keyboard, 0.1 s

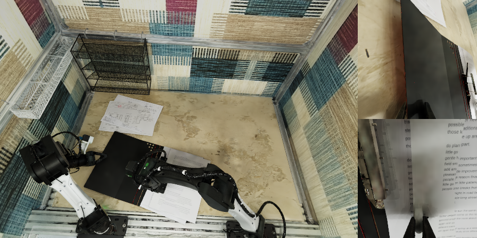R -74 935 275, 4 99 9, 95 -1 -32, 8. L -346 943 422, 77 49 42, 62 -73 -28, 18. Camera 967, 2 82 57, 100 -3 0

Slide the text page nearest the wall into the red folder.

R> a1 x8 L> x4
